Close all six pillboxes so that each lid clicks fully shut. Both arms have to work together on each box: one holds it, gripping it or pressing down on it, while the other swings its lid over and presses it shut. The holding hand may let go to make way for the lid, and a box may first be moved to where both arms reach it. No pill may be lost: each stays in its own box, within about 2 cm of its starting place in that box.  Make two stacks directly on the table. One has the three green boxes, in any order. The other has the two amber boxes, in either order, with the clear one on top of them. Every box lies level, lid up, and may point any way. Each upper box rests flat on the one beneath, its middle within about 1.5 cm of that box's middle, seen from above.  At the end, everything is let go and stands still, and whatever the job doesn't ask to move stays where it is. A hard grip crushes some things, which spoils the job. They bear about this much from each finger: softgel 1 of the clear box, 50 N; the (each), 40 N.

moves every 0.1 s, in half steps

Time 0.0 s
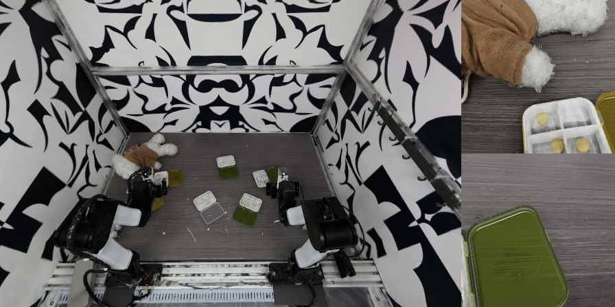C552 R562710376512546588599485494091 L409707376485540590599511511091

R490488501498502507500 L513490507500506500500
R480474502498506516500 L524480513497514500500
R455460507498516535491 L563470534496534501482
R432446515499524554491 L596458558497552500482
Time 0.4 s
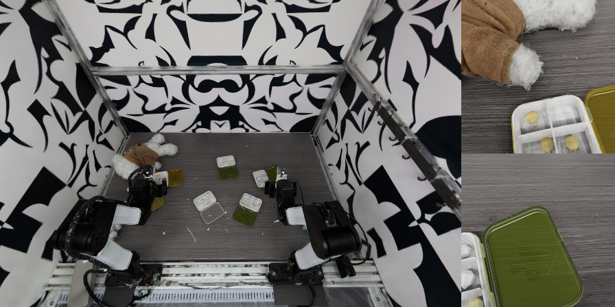C552 R557707377509549587600494493085 L413706378492543590599511503078

R416454516494534569480 L631462574494570500460
R414470508487540579485 L648476575490580501465
R414484502482546586478 L661500571483588502460
R412488501482548589486 L665514564482592504467
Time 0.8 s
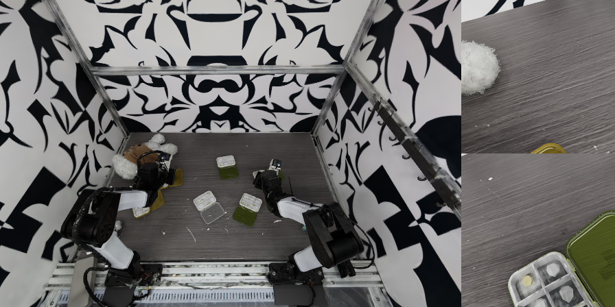C552 R540700380501553585593531480057 L434701392525545586594511467023

R412492503482550589491 L665516561480594502476
R411500505481550590500 L665514558483596502492
R412506506481550590500 L666514552482596501500
R411504508481550590500 L664516545482596501500
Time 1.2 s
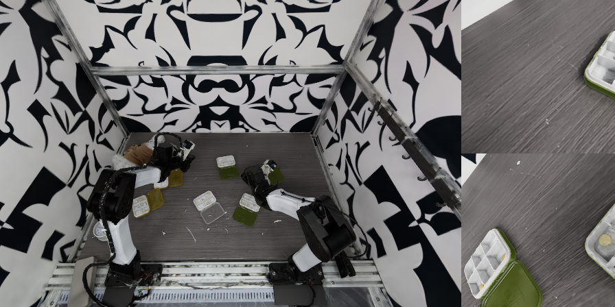C552 R523699381492559581566564460053 L458701407558550564571509430004

R413504511484548584500 L652520532480592502500
R415504512487544582500 L639524522479586501500
R432508510488538569500 L610528506477574502500
R443512510491532558500 L586530492477562502500
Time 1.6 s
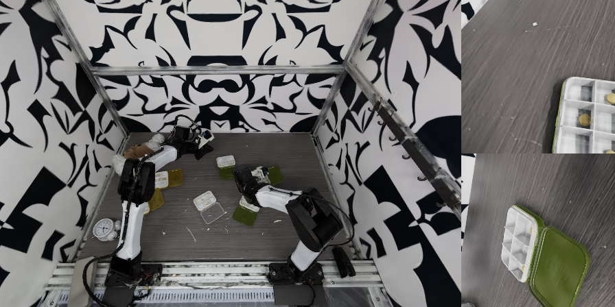C552 R511701381486560578534577447053 L478701418576552539542507409004

R462506512496524542500 L556530475479544501500
R471502513501516530500 L535526467480532499500
R481494512502510517500 L519522465483522500500
R486492511503506511500 L513512476489514500500
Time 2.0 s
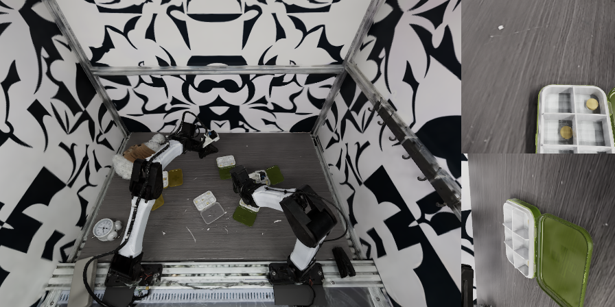C552 R508703382484560578516580442053 L484704418580556522526502403004

R488492508503504506500 L509510480492510497500
R488490508 L509508483494508497500
R488492508 L510506488496508496500
R491492508 L510506488496506496500
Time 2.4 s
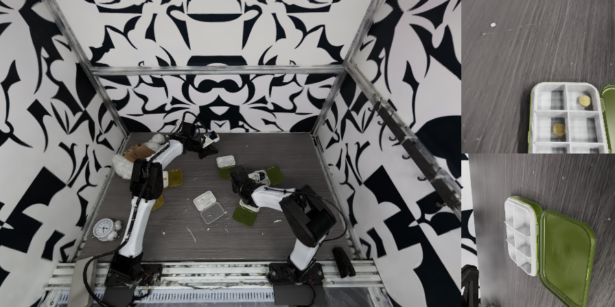C552 R507703382483560578514580442053 L484704416580556520524500403004

R494494508 L510506490496506496500
R500496506 L507504493
R503498503 L506502497
R503498500 L500500500
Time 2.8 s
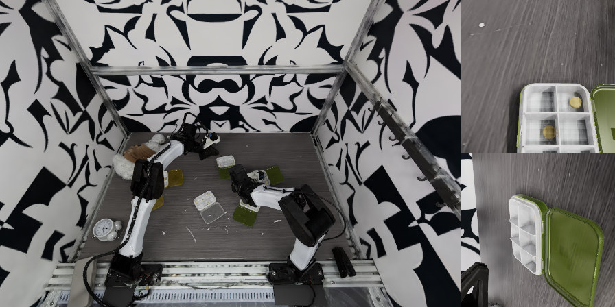C552 R506702383483559579513581442053 L486705415582555517522498402004

L500496503
L500496503
L500496503
L500496503
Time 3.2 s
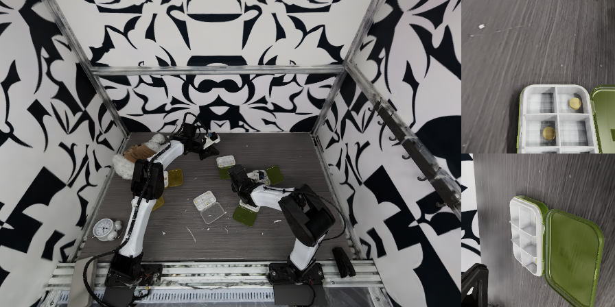C552 R506702383484559579513581443053 L486705415582555517522498402004

L499496501
L499498501
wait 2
R501514507 L518516508
R502528514 L539532512
R502552523500498500500 L556552518
R505568528 L565572519
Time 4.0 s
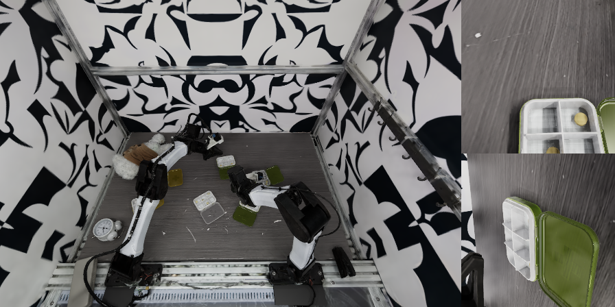C552 R506707384484559579514581442053 L492709416583554516519499402004

R504568527 L546568517
R501558524501494501500 L524554516498494504500
R498550513499492501500 L500546511496492507500
R500546506497492500500 L487546510494492508500
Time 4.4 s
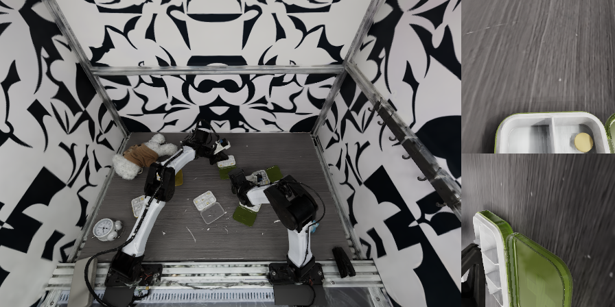C552 R506716388484560579514580442053 L498717416582555513518497402004

R507546496492494497500 L477572497486490514500
R512550489489494494500 L469602485477488519500
R513556488483494491500 L462626475471486525500
R514562489480496488500 L456648468464486529500
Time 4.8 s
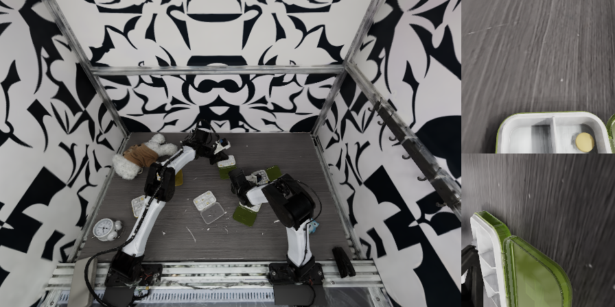C552 R506717389483558579513581443052 L498717416582555514518497402004

R513562496479496490500 L453660459461486532500
R513564499478494488500 L449672452457484536500
R514560503479494490500 L445684448454484538500
R511558506480494488500 L441696440449484540500
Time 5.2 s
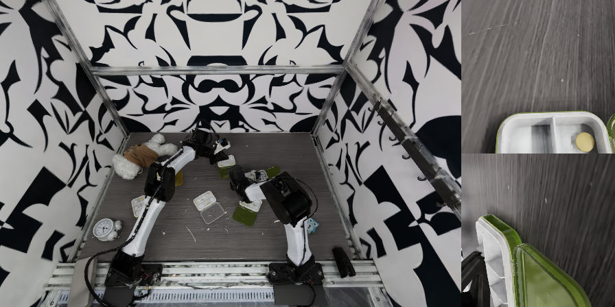C552 R505717394483558580512581443052 L498717416582555514518497402004

R508552509483494491500 L445686448454484538500
R505544511485494493500 L449674452457484536500
R503520511490494496500 L450664456460486533500
R497496514494496497500 L454656461461486532500
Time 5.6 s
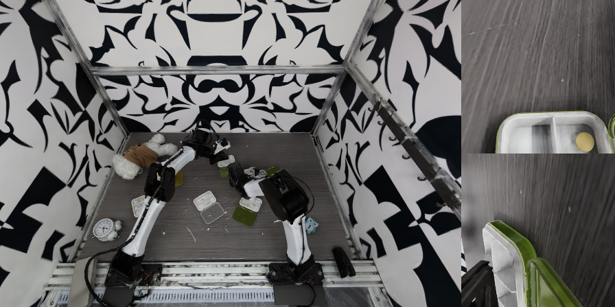C552 R504717398483559579513581443052 L498717416582555514518497402004

R495476513497496497500 L457646466464486529500
R495460515500496500500 L460636469468486527500
R497454517 L463626472470488526500
R498450518 L464618476473488523500
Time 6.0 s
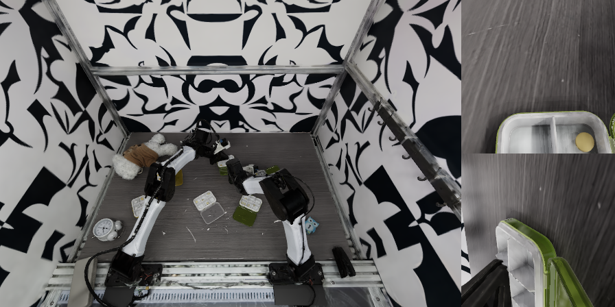C552 R503715400484559579513581442052 L498717416582555514518497402004

R498442524 L467608479474488522500
R498438530 L469598482477488519500
R496444534 L473588487478490518500
R495452538 L475578491481490515500
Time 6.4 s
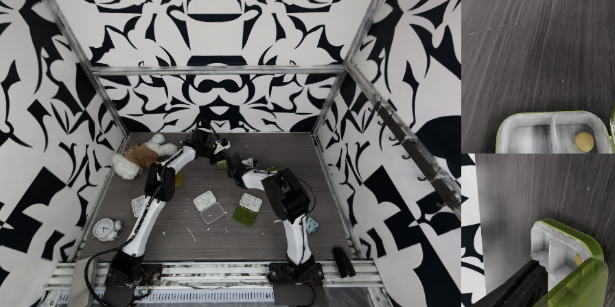C552 R501707406484558580512581443052 L498717416583555514518497402004

R496472534497494500500 L478568494486490514500
R499496525494494497500 L479558495487490512500
R498510518494494497500 L489504505497494503500
R497514514494494497500 L497450514509498495500
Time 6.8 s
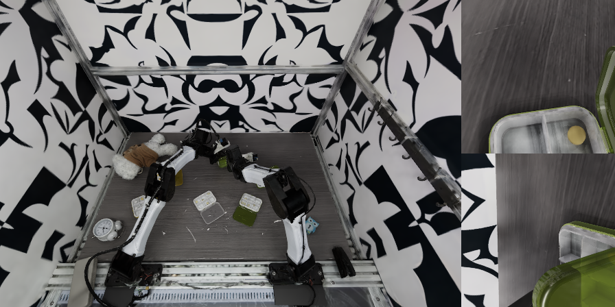C552 R501703410484558580512582443052 L498717417582555515519499402004

R497514508494494497500 L484432512507498496500
R500514506494494497500 L474414511504498496500
R500518506494494497500 L456404509
R501522507493494498500 L439400508501496499500
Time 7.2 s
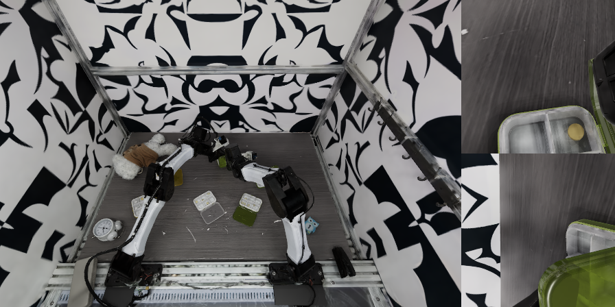C552 R500702412483558580513582444052 L495713418582555515519497402004

R495526513493494498500 L429408507
R493528515494496497500 L428416505501498501500
R487530524494496497500 L436424500
R484532529494496497500 L445432497
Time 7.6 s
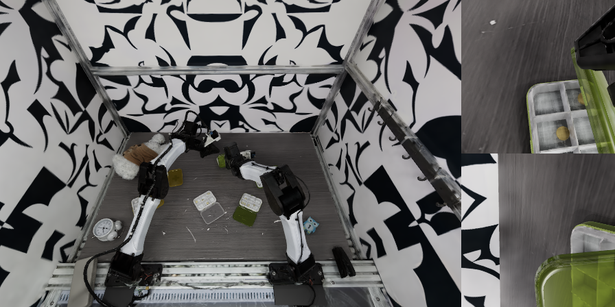C552 R498704415483558580512582444052 L485707420581556516522496402004

R482538533494496497500 L459446492
R484544532494496497500 L469450494
R496578510485494493500 L480446497507502499500
R507608487478494488500 L486444500509502497500
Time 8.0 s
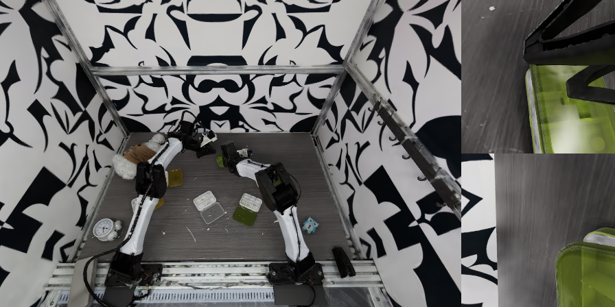C552 R495708420483558580512582443052 L481708419581557514521494402004

R518624467469494485500 L489444500509500497500
R527642450462494481500 L489444503510500496500
R516590468475494488500 L489446503507498496500
R510554482485494493500 L489450503507498496500
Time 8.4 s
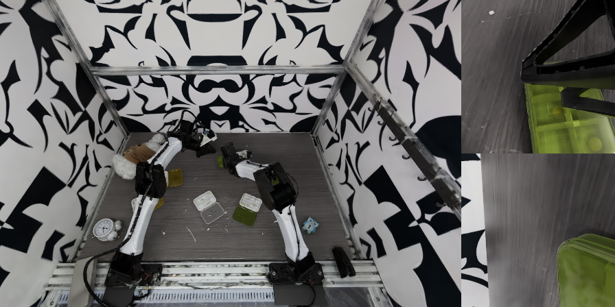C552 R495712420484559579513581442051 L481706419581557514520495402004

R503498494496496498500 L489454503507498496500
R498446504506496503500 L489456503506498497500
R502438487504496502500 L491458505507498496500
R508432470501496501500 L496468504506500497500
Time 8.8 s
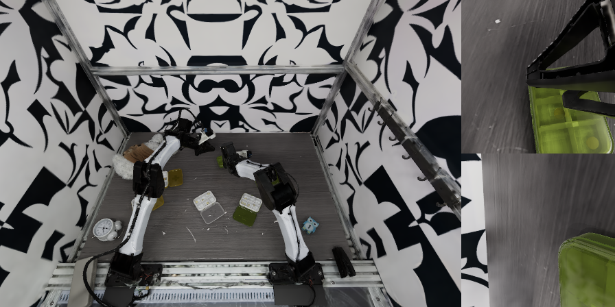C552 R495711420484560579513580442051 L480702419581556516521497402004

R511436462 L499486501
R515456458
R511482468 L501508499
R506498478 L501508499
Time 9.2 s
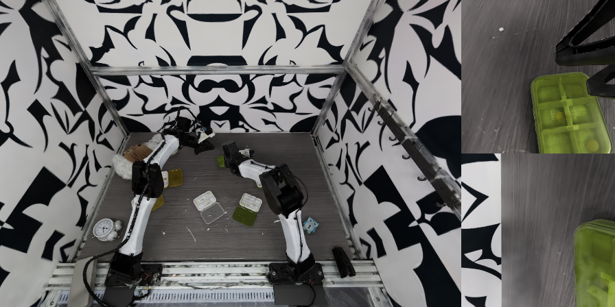C552 R497704416483558579513581443051 L480699419582555517521498402004

R502496487 L501508499
R502490490 L501508499
R502490490 L501508499
R502490490 L501510499
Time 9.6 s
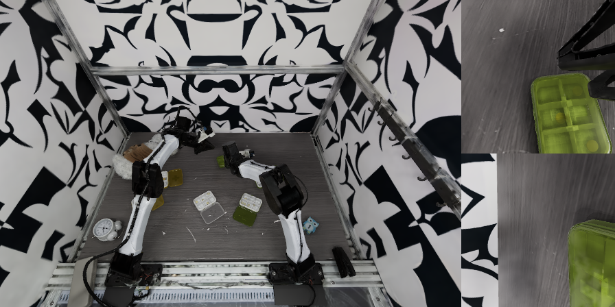C552 R498704415483559579513581442051 L480699419582555517521498402004

R500488492 L501510499
R499486496 L501510499
R497490497 L503510500
R497498497 L503510500
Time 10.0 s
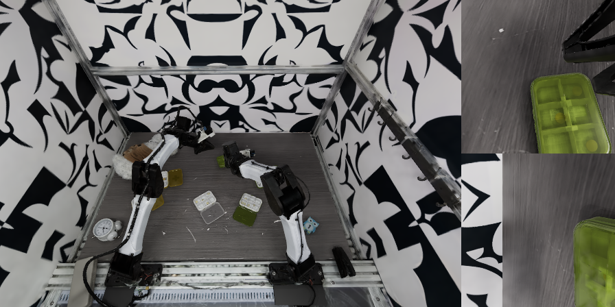C552 R498702415483558580513581443051 L480698419582555517521499402004

R497504497 L501510501
R499506499 L500514500
R499504499 L500516500
R500504500 L500514497
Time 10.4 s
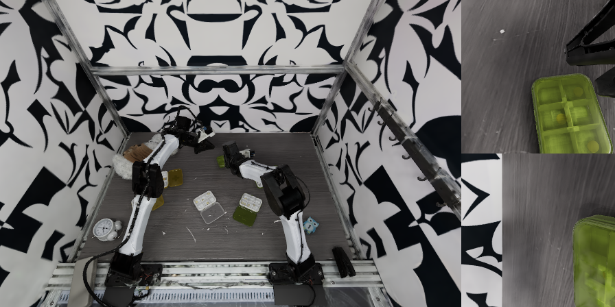C552 R498702414482558579513581443051 L480699419582555517521499402004

R500504500 L500510497
R501504499 L499506499
R501504499 L499506499
L499506499
L499506499
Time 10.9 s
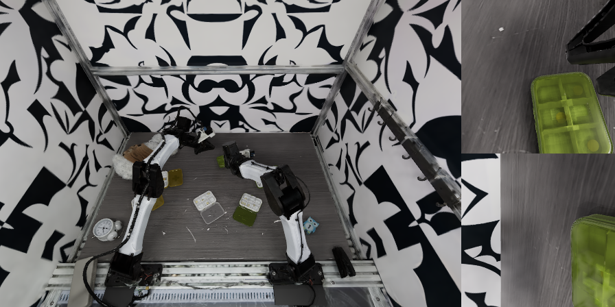C552 R497702414482558579513581443051 L480699419582555516521498402004

L500504500
hold
hold
R519498493499490499500 L514502492500494500500
R537494487500482497500 L526500484500490500500
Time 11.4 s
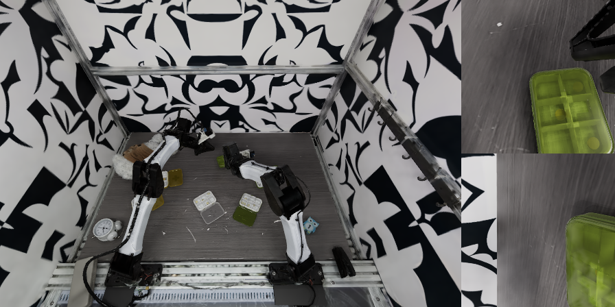C552 R498704412481560577516580442051 L479704418581556515521495402004

R579482472503460497500 L553490466501476501500
R611460472511444500500 L587440467516468499500
R637446464517426503500 L617402466527456496500
R638440457521410505500 L631384478534448492500
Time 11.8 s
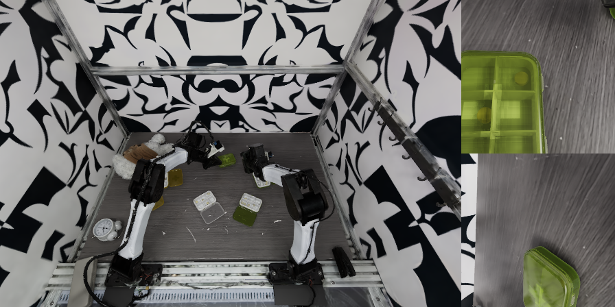C552 R521703406466562570529578445051 L492712403576562518532489406004

R629448444521396502500 L628398481531440492500
R621460430518388502500 L618418485526434492500
R617478414514382500500 L609434484521430491500
R615482410514380503500 L604438481519428491500
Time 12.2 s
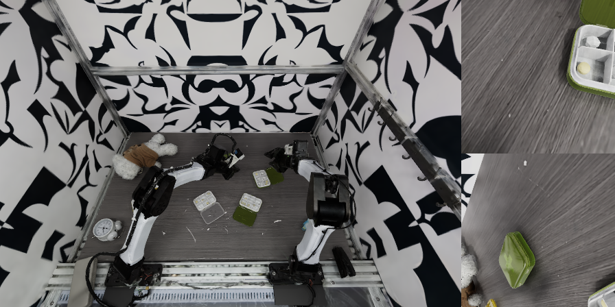C552 R549696401440559554551580468051 L514711391568564537551496414004

R608506408510386507500 L594436483519430488500
R605536392500390508500 L587432487520432486500
R583556390494406511500 L562444499517440486500
R572556396493420515500 L546456511516446488500
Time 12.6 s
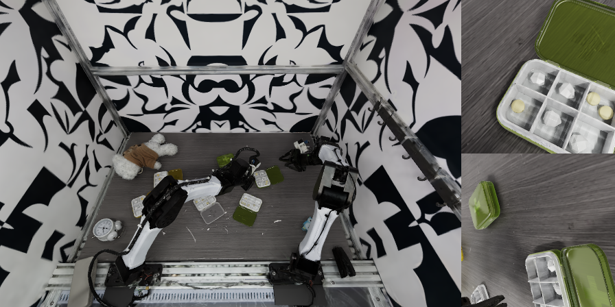C552 R566700395426561528563578496051 L531709381558562553567501426004

R545544411494442517500 L523470525513458488500
R512530428491462520500 L505482531510466490500
R486510444490478515500 L495478532509476492500
R478502471493486513500 L499468531510482490500
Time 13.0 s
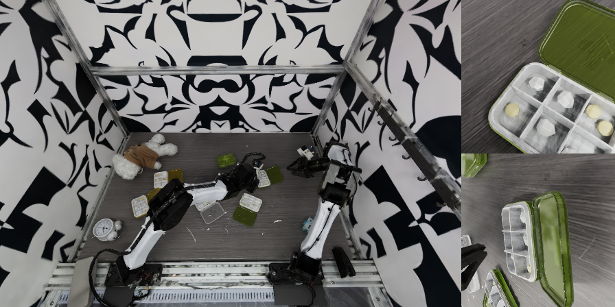C552 R573704387420558515560580507051 L532711381552561560575502434004

R485504484493494510500 L502460528510486490500
R489506488490498510500 L505460526510488490500
R490506490488500508500 L505460526510488490500
R490506490488500508500 L505462523509490489500
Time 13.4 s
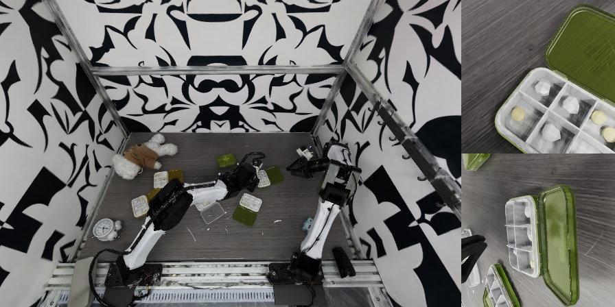C552 R572704386419558513559580509051 L532709382550560562577502436004

R493506493488500508500 L505468520507492490500
R493506496493500507500 L504478513507494493500
R496502498496500504500 L501486507504496496500
R497496500 L500492503
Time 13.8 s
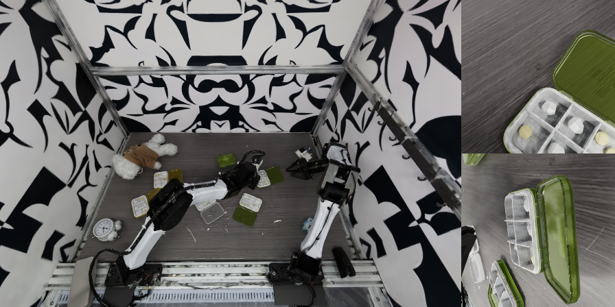C552 R571705385418556510557582506051 L533706385550556566579501439004

R497496503
R498496504
R498498504
hold
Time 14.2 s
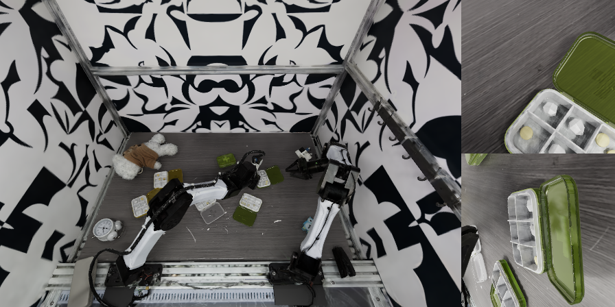C552 R571705385418556510556582506051 L533706385550556566579501439004

hold
hold
R500510506 L511512514
R500520508500496500500 L522524529500496500500
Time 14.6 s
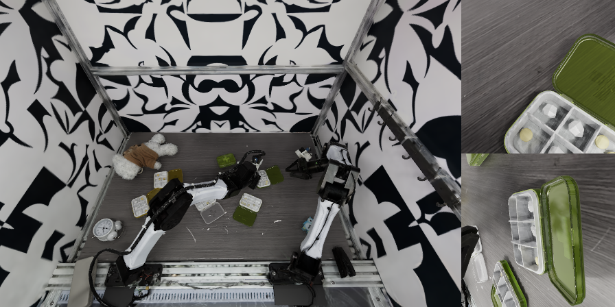C552 R571705385417555510556583506051 L533706385550556566579501439004

R497536514500494500500 L530542540500494500500
R494550517500490500500 L526566542496490504500
R490552507500492500500 L509574530494490508500
R487548501 L498568518494492508500
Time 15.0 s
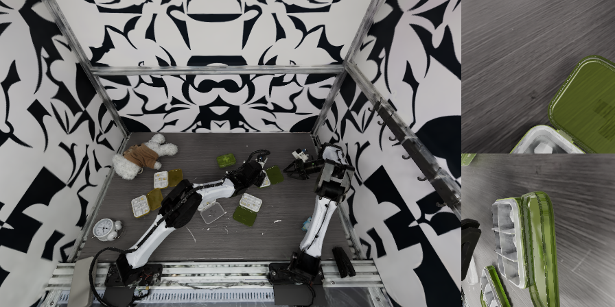C552 R569712388417555507555583508051 L540712391550554568581500441004

R489538494500496497500 L484566504491496511500
R490538493 L479564498490496512500
R490534493497498497500 L471580489484498518500
R490532490 L464602482480498525500
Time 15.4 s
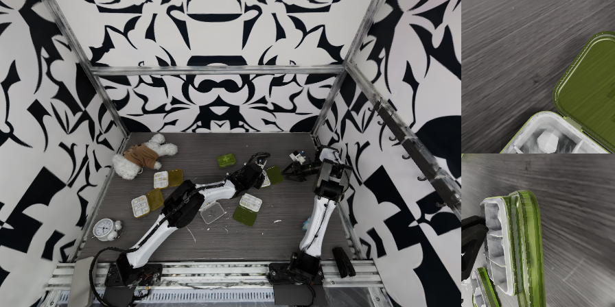C552 R568715387417555506555583509051 L539716391548556568581501442004

R488526490 L457616475477500528500
R483524485494498497500 L449636466471500533500
R480514488 L443648460468500536500
R476514487497498491500 L439658456466500540500
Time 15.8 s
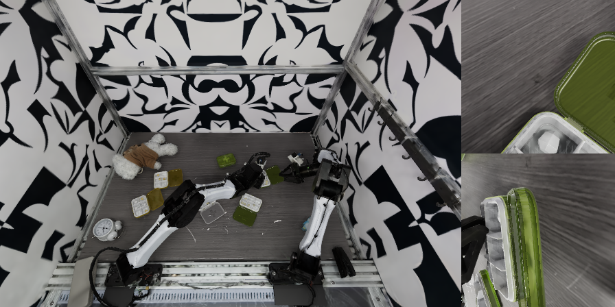C552 R565717386415552506553585507051 L539716391548556568581501442004

R472514485499496490500 L432670452464500543500
R473512487500496489500 L428680447461500546500
R478510491502496487500 L432670452464502543500
R480510491503498486500 L438658455466502540500
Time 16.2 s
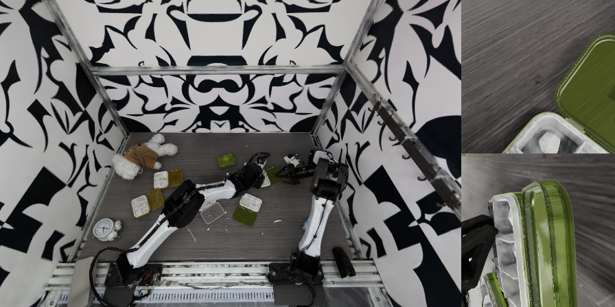C552 R559717384414551505551586506051 L539716391547556568582501442004

R486498494505498487500 L442650459469502537500
R492486497506500489500 L444642462471500536500
R497468500506500489500 L447634465471500533500
R500450500506500489500 L451626466472500532500
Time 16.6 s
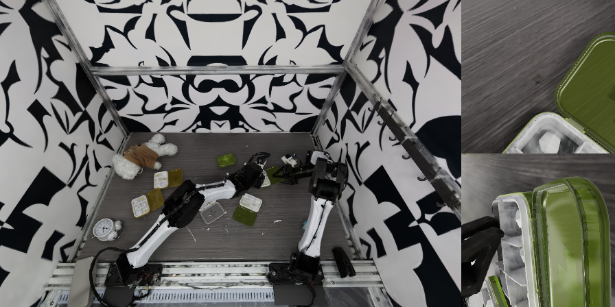C552 R557716384415552505552585506051 L539716391547556568582501442004

R496436498506500489500 L455618471475500529500
R489430494504500490500 L458608473477500528500
R479434490503500492500 L462600478480500525500
R471440484500500492500 L465592481481500524500
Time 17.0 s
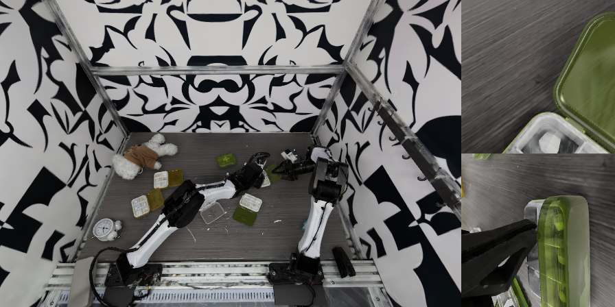C552 R554708385416553506554584509051 L539716391547556568582501442004

R464456479497500494500 L469582482484500521500
R462466481 L472572485484500518500
R466480485500502494500 L475564488487500515500
R473488489503504494500 L478554491488500514500
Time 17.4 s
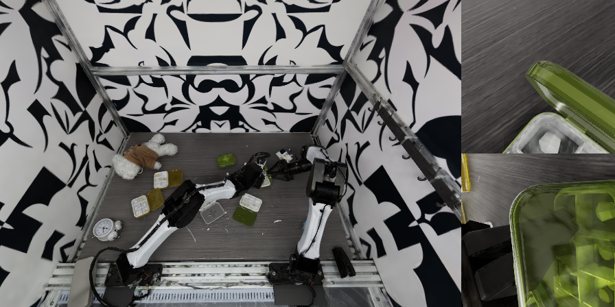C552 R548705382416554503554584507051 L539716391547556568582501442004

R483490497506504494500 L491498503499498501500
R490488501507504493500 L502440514509498489500
R496486504509504495500 L491424508507498493500
R497486503509502495500 L480408499506498494500
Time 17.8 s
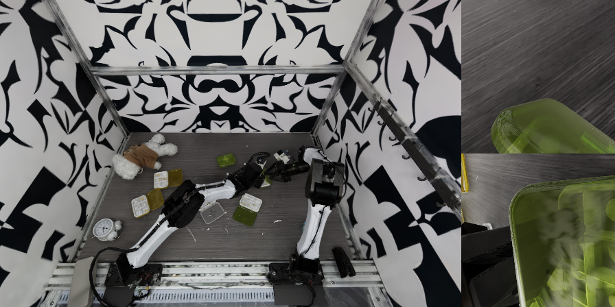C552 R545706381416555504555584506051 L539715392548555569582501442004

R496486501507502496500 L462402489503498497500
R494488500507502496500 L447406479500498500500
R487490501507502496500 L437430472498500504500
R482492504507502496500 L433458467496500507500
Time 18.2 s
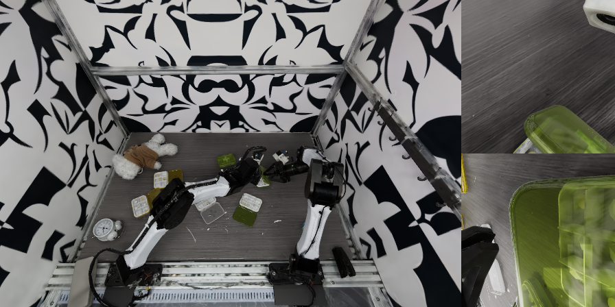C552 R544707380416555503555583505051 L534703389548553570582500443004

R473492506507502496500 L437478469494500508500
R464494506509502497500 L446480472497502506500
R462500506510502496500 L458480479
R462504509510504496500 L468478484
